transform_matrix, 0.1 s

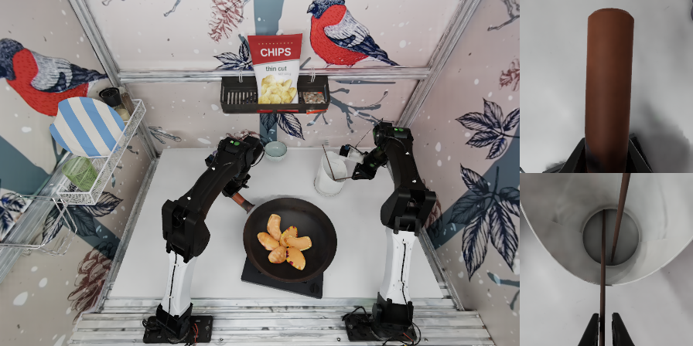R 488 -319 136, 14 29 -95, 87 -50 -2, 11. L 392 162 182, 20 29 -94, 80 -60 -2, 31. Camera -119 51 884, 64 0 -77, -1 -100 -1
right matrix: 0.476 0.868 0.139 0.488 0.819 -0.495 0.289 -0.319 0.320 -0.023 -0.947 0.136; gripper: 0.011
left matrix: 0.570 0.797 0.199 0.392 0.743 -0.604 0.289 0.162 0.350 -0.017 -0.936 0.182; gripper: 0.031

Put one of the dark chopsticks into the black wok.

right matrix: 0.481 0.865 0.142 0.489 0.823 -0.501 0.268 -0.316 0.303 -0.012 -0.953 0.135; gripper: 0.000
left matrix: 0.570 0.797 0.199 0.391 0.743 -0.604 0.289 0.162 0.350 -0.017 -0.937 0.182; gripper: 0.025
